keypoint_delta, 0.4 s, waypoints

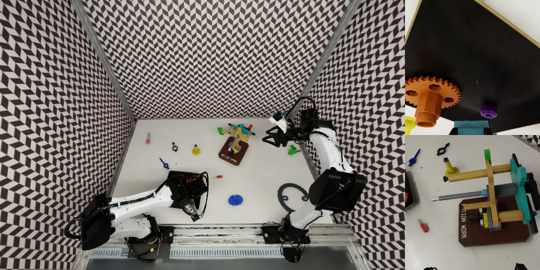R 298 626 493, -75 55 37, 53 17 83, 56. L -97 800 281, -5 91 41, -88 15 -45, 18. Camera 881, -1 78 63, 100 2 0

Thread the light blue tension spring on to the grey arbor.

R501514443491473516494475514 L523484510544479549510476531
